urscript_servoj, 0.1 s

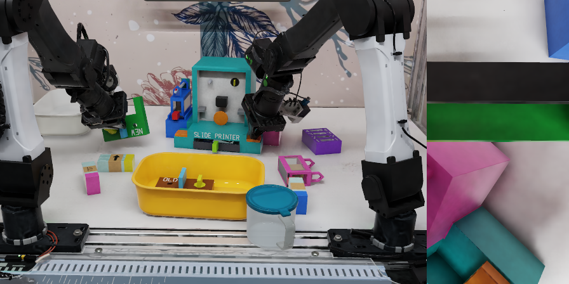R joints 29 106 67 -22 1 95, 385 -97 49, 43 22 -88, -81 -34 -48, 0. L joints -9 89 42 3 10 -9, 386 219 71, 67 -27 -69, -15 -96 24, 8. Camera -704 -27 467, 93 2 -37, 3 -100 0
servoj([0.5050, 1.8475, 1.1746, -0.3900, 0.0182, 1.6499]) # right
rq_move(255) # right
servoj([-0.1585, 1.5525, 0.7245, 0.0492, 0.1748, -0.1646]) # left
rq_move(234) # left

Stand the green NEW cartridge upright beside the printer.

servoj([0.5045, 1.8622, 1.1746, -0.3801, 0.0221, 1.6531]) # right
servoj([-0.1185, 1.5643, 0.9329, -0.3207, 0.2775, -0.5147]) # left
rq_move(255) # left
